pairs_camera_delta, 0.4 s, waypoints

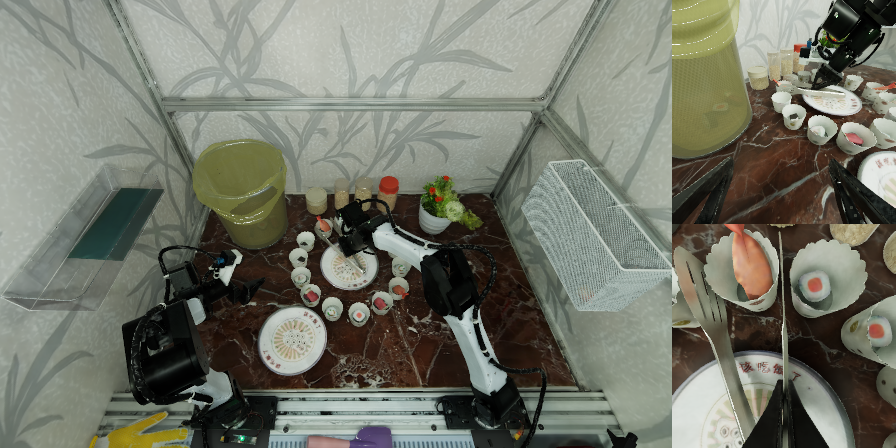R 43 75 1028, -22 25 94, 88 -37 30, 4. L -247 136 881, 65 -34 68, 73 53 -44, 94. Camera 875, 0 -63 -77

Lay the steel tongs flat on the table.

R: position x=+14 y=-2 z=-40 rotation rx=-0.8 ry=+0.4 rz=-0.3 grip=-4 | L: rotation rx=-0.1 ry=+0.1 rz=+0.0
